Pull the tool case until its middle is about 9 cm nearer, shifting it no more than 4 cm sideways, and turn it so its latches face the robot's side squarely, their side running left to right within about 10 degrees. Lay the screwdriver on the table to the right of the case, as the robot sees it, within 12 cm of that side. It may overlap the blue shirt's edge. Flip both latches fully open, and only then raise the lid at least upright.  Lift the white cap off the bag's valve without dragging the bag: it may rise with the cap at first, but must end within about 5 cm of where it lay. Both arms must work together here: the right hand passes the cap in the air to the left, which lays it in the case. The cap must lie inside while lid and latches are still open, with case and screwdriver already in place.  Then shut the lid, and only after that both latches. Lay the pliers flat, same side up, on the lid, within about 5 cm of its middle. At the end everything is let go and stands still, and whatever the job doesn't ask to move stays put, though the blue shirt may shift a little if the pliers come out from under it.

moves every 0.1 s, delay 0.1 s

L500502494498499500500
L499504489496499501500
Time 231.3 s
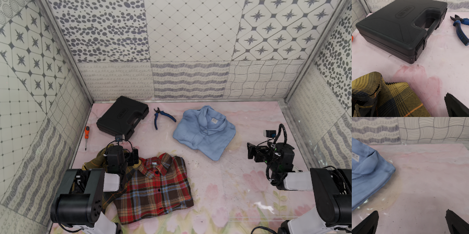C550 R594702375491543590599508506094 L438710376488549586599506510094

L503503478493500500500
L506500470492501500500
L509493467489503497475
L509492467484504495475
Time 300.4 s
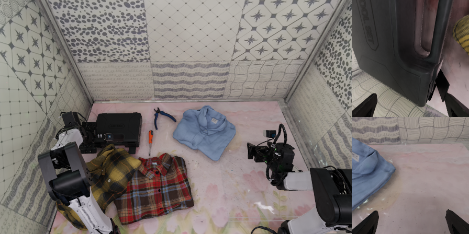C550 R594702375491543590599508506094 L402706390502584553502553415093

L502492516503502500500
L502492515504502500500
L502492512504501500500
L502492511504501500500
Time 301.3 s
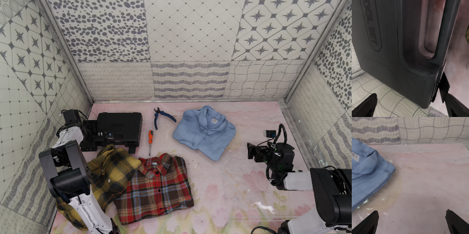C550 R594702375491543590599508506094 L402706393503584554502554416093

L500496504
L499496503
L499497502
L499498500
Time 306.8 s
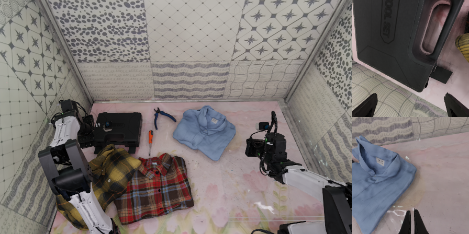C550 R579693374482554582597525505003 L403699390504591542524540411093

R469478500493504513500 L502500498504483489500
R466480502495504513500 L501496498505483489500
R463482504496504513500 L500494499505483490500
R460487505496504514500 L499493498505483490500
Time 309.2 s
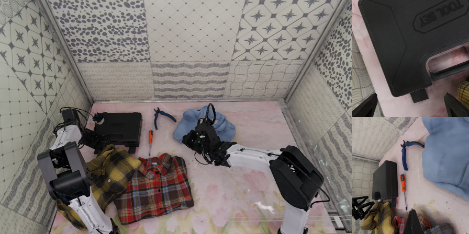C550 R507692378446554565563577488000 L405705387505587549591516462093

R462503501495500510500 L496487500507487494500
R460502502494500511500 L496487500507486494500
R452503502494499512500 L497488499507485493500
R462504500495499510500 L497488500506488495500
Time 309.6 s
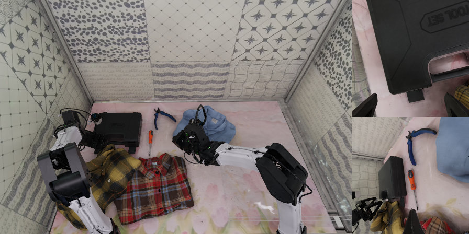C550 R495693379442552563555582484000 L405705386504587550596510474093

R462507498494499509500 L497488500506488495500
R460506500494500510500 L497489499506487494500
R454506502493500511500 L498490498506486494500
R463506499494499508500 L497489499506489495500
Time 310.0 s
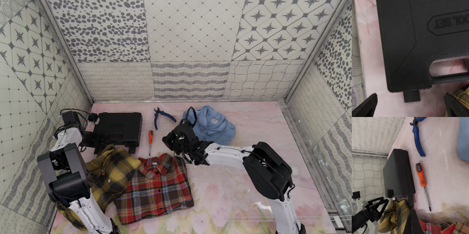C550 R484695380437549560548586480000 L405706386503586551599505486093

R468507498494499507500 L497488499506491496500
R473506498495500506500 L497488499505493497500
R473507499495500506500 L498489497505494498500
R475510497495500505500 L498489497504495498500
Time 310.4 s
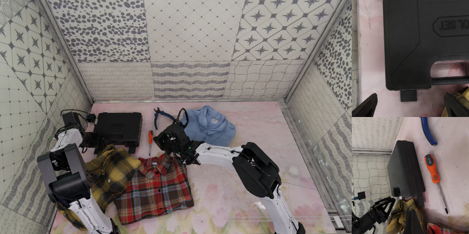C550 R474696381433546558541588476000 L405706385503586551600500494093

R479510497496500504500 L498489497504496499500
R483508498496500503500 L498489498504497499500
R485506499497499502500 L498488498504498500500
R485505499498499502500 L498489498504498500500
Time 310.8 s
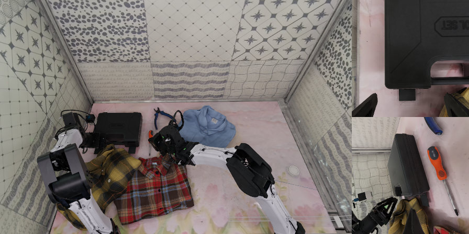C550 R469697381431545557537589473000 L405706385503586551600499497093

R486506498498499502500 L497488498504499500500
R486509496 L498488498504499500500
R487509496498499501500 L498490499504499500500
R489508497 L499494500503500500500
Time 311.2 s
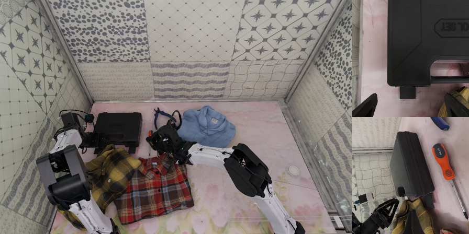C550 R466697381430544557534590472000 L405704384502585552600499498093

R492507497
R494506497
R495505497
R495506497
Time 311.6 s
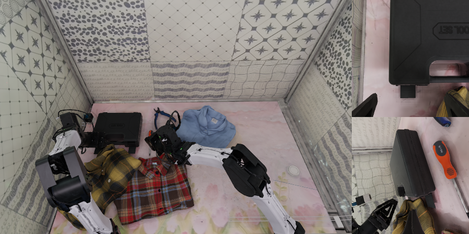C550 R465697381430544556533590472000 L405703384502584554600498498093

R495505497
R497505498
R499502499
hold
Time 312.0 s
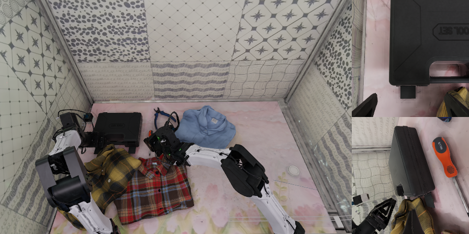C550 R464699381429544556534590472000 L405703385502584554600498498093

hold
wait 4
L498504505501499501500
L495506510502499502500
L495512514502499502500
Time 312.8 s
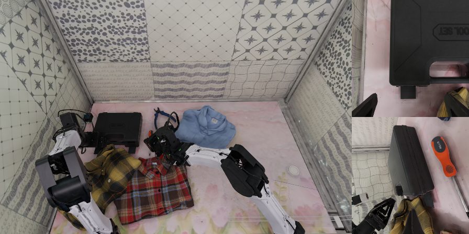C550 R464699380430545555534590471000 L404703385502583555600499498093

L496518515
L497520514
L498513511
L498509510
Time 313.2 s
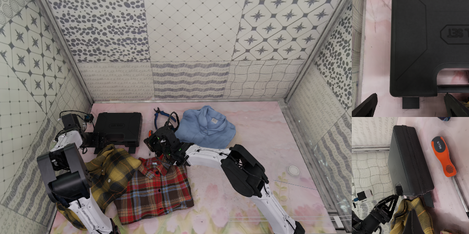C550 R464699380430545555534590471000 L403708388502583556600499498093

L499507510
L499510509
L501511508
L502511506498499500500
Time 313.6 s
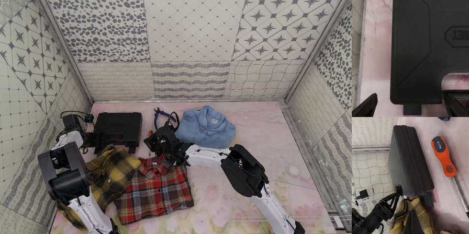C550 R464699380430545555534590471000 L403709389501582557600500498093

L503512504497499499500
L503511503497499499500
L503508504
L502504504
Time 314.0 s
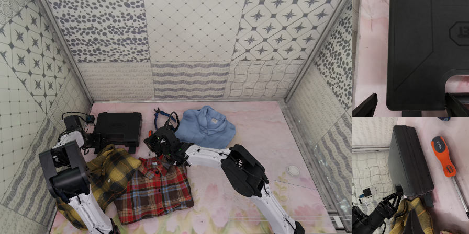C550 R464699380430545555534590471000 L403712389502583555600499499093

L502503504
L502503504
L502503504
L501503504
L500503502
L500503500
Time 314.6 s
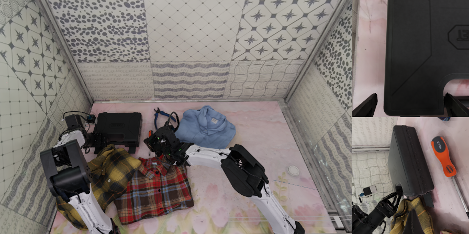C550 R464699380430545555534590471000 L403712391502583555600498499093

L500503498
L500503498
L500503498
L500503498
L500503498
L500503498
L500502498
L500502498
L501502498
L500502499
L500502498
L501502498
L501502498
L501502498
L501502498
L501502498
L501502498
L501502498499500500495
L500502498499500500495
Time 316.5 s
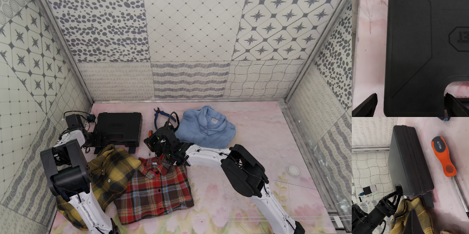C550 R464699380430545555534590471000 L404712391502583555600498499092

L500502498499500500492
L499502498499500500492
L498502498499500501492
L497502498499499501492
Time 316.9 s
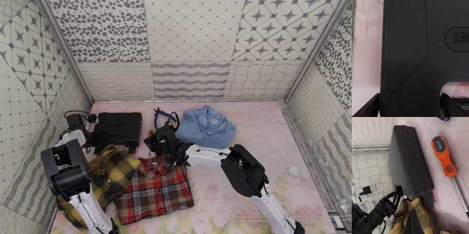C550 R464699380430545555534590471000 L405712391503583555600498498081

L497502498499499501492
L498501497499500501492
L498501498499500500492
L498501498499500500495
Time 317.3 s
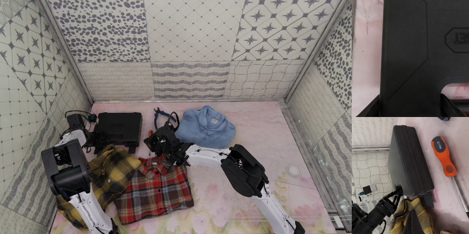C550 R464699380430545555534590471000 L405712391502583555600498499075

L498501498500500501495
L498501498500500501506
L498501498
L499501498
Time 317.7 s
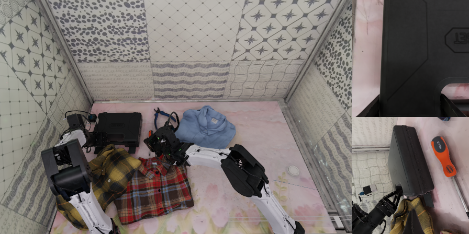C550 R464699380430545555534590471000 L405712391502583555600498499075

L499501498
L499501498
L499501498
L499501498
L499501497
L499499497498500500500
L499498497
L499494499496500500500
L499490499494500500500
L499485500491500500500
L500480501490499500500
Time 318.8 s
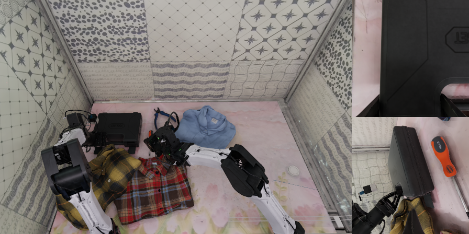C550 R464699380430545555534590471000 L404712391503585552600498498075

L501475502489499500500
L502472503489498500500
L503471503488498500500
L503470504488498500500
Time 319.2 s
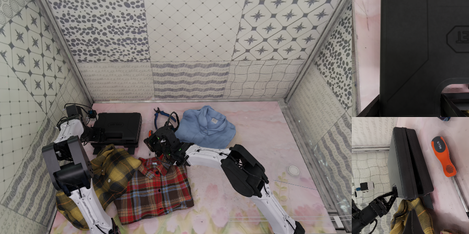C550 R464699380430545555534590471000 L404708391502591540600499497075

L503470505488498500500
L503470506489497500500
L503473505491497500500
L504476504493497500500
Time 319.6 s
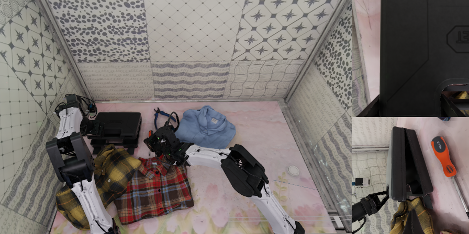C550 R464699380430545555534590471000 L403702392502596527600499497075

L504480502497497500500
L504483503500497500500
L504486502501497500500
L504486503502498500500
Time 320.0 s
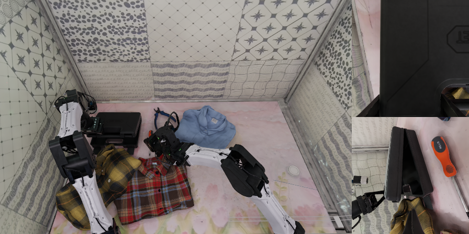C550 R464699380430545555534590471000 L403700393502598521600499497075

L504486504502498500500
L504486505503498500500
L503487506503498500500
L502489508504498500500
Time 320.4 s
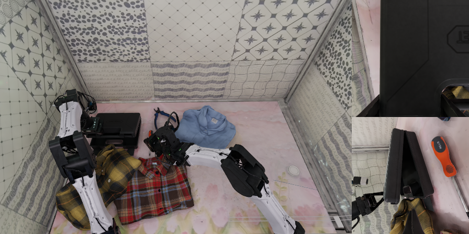C550 R464699380430545555534590471000 L403699391502598519600499499075

L502490509505499500500
L502492510506500500500
L501493510506500500500
L501493510506501500500
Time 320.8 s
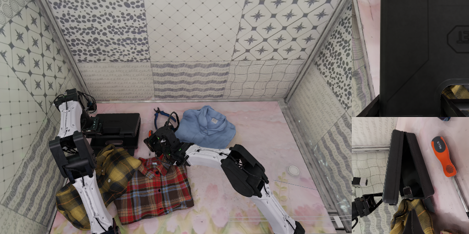C550 R464699380430545555534590471000 L403699390501598517600499500075

L501493510505500500500
L501494509505500500500
L500493509505500500500
L500494508505500500500
L500494505504500500500
L500495503
